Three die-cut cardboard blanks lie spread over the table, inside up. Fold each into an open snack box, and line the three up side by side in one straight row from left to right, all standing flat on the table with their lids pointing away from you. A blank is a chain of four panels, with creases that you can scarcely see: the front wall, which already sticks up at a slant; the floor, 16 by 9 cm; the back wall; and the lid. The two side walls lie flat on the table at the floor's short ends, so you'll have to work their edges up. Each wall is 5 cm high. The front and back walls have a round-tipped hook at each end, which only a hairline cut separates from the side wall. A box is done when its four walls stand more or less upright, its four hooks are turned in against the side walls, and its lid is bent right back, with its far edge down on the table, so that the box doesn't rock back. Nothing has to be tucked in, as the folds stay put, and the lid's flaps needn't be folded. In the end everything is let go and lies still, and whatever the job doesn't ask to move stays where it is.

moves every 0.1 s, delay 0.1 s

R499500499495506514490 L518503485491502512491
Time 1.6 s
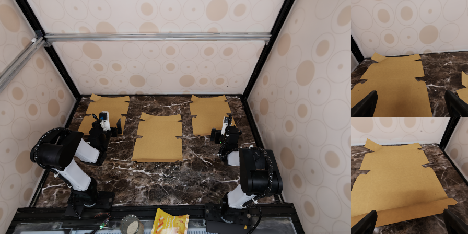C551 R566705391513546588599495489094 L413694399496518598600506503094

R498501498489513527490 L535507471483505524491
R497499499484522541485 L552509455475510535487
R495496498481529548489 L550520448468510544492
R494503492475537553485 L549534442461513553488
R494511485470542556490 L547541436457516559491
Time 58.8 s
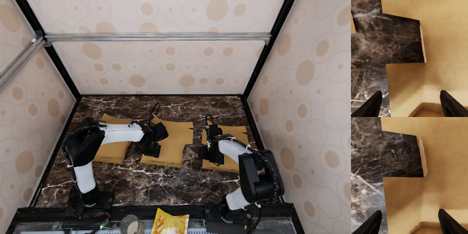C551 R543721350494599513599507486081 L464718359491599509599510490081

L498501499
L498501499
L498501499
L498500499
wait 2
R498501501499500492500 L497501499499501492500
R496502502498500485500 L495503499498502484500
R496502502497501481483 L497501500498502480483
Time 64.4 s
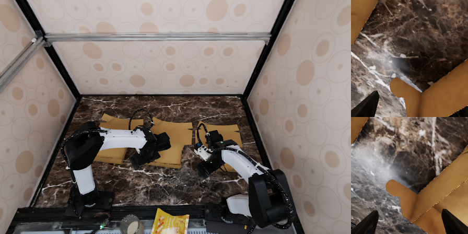C551 R540717334486599504580508560090 L462717346481598504580513559090

R493517514505499501500 L503514503501504497500
R494512513505500501500 L501513505502513499495
R495511510504502501500 L500511508503521501495
R495510511503511501495 L501508511500530500488
R495508513504519502495 L501508514496535499491
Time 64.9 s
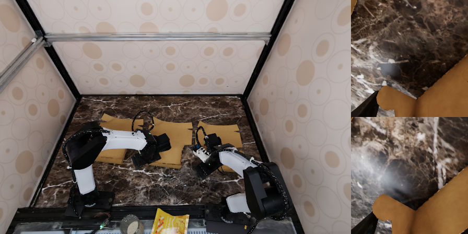C551 R540723337485599509580507560089 L463720348483598509586511549083

R496507515500528501488 L504508512490539498483
R496507516496533500491 L507508512485540497488
R498507517490537499483 L509508508483533496482
R500507516486539499488 L512509504483527495488
R501507512485533499482 L512508498488516493483
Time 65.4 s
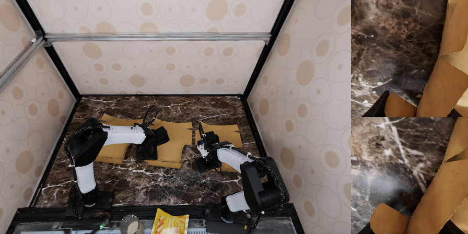C551 R539724342491599509595506529068 L463720354487599502599513510056

R502507508486525499488 L512507495492509490489
R501506504491515497484 L509501494495510486473
R502506502495507495490 L506494494495513481479
R499499501497509490473 L501492494496512481476
R495493502498512485477 L502490496497508481486
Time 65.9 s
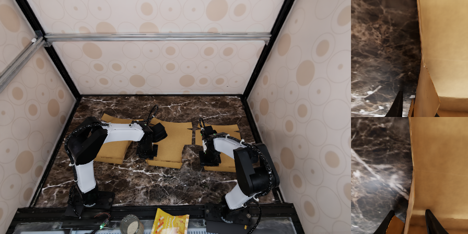C551 R541724344497600499600503504039 L465721354499600494600501496018

R495492502498511482476 L508491499499506485494
R500493502499509481487 L508495502501503490500
R506497501499507485493 L509495501501502492513
R508498501500505490500 L509495501502502493513
R508498502500503493512 L508484501502501494519
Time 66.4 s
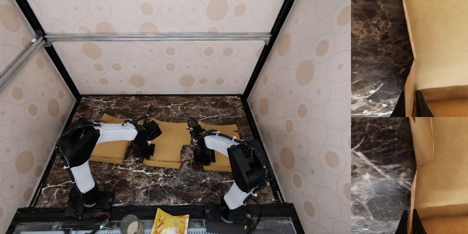C551 R538722344511599497599489497008 L464719353508599491599492491017

R506498503500502494513 L507472501502501494513
R505486504501501495520 L507458501502501494519
R504475505501501496514 L508447502502501494513
R503462505501501496519 L485456507501502495517
R504453504502501496513 L460470511499503498511
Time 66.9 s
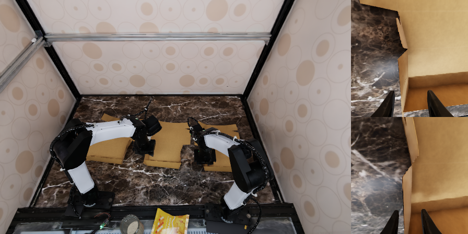C551 R538718344513599496599487496036 L466709355511599494599489491048

R525457508500499498522 L435484516497504501516
R546464511497498500516 L427491518497507502511
R568479517495495503523 L422495518497510502516
R574488521495490506516 L419496519498512501511
R573495524495485508524 L416497522499513501516
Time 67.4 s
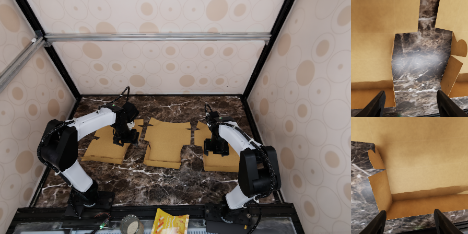C551 R553705350510599496599490491072 L439703365508599490599491495074

R571499527495482509516 L416496524500514502511
R564517527495481510509 L422499526500515502512
R558532524496482510500 L428504528500516502506
R533545515497485507500 L434515525499515501500
R514549512500488504500 L439523523500514501500
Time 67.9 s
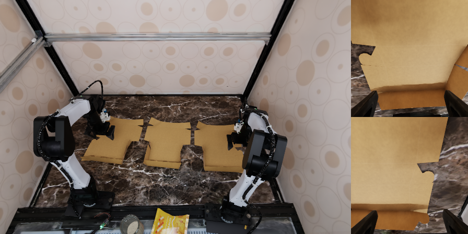C551 R583709358499599490600501499093 L404704375504599487599494490093

R501532511502491501500 L462534516501512500500
R499519510502494500500 L483541512503510500500
R500510510502496500500 L498530510505507499500
R499507507501497500500 L503518508505505499500
R498507504 L503507510506503499500
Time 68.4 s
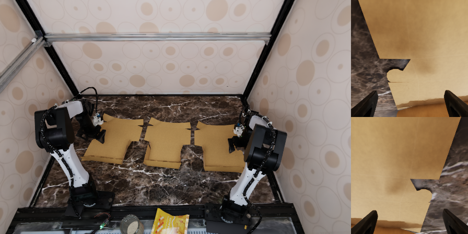C551 R586718360497600491600503506093 L390715377502598482598495482093

R498507503 L503503509505503499500
R497506502 L504503506504502498500
R498504501 L504503505503502498500
R499501501 L503503503502501499500
L503501502
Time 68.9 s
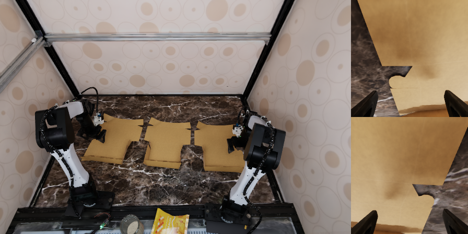C551 R585719361497600491600504508093 L390717379501599485598496480093

L503500501
hold
hold
hold
hold
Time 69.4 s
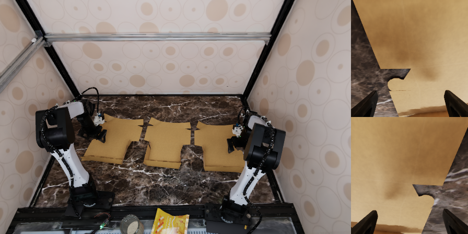C551 R585719361497600491600504508093 L391717379502599486598496479093

hold
R498503501 L500503500500501500500
R496507503500499500500 L500506500500503500500
R497509503 L500509500
R498510501 L500510501
R500510499 L499511502
R500510498 L499512502
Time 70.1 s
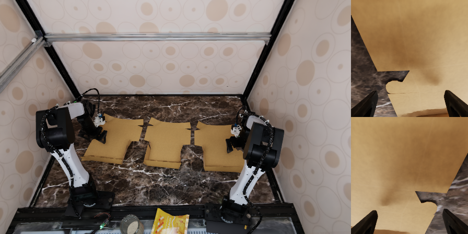C551 R584722362497600491599504510093 L391718379502599487597495477093

R500510498 L499512501
R500509498 L499511500
R500506498 L499509500
R499505498 L499507501
R496505497500500500491 L503506498499500500491
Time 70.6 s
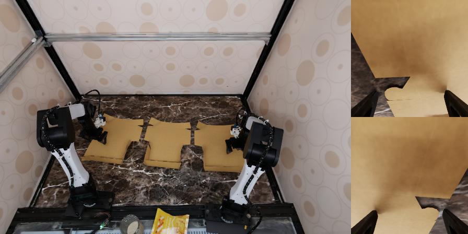C551 R584723362497600491599504510093 L391721379501599487597496477093

R492506496500501500491 L507506496499500500491
R490506496500501500490 L507506496499500501490
R487506495500501501494 L509506495499500500494
R489506495499501500493 L509506495499499499493
R490507495 L508507495499499500500
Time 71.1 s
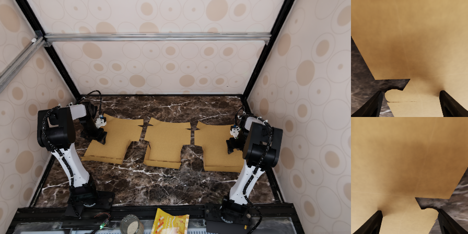C551 R584724362500600492599501511078 L391721379498599488597499476078

R492507495499501499495 L506507496499499501495
R493508495 L504507496
R494508496499501498494 L503508497499499502500
R494509496 L501508497499499503500
R496509496499501497494 L500508498500499504494
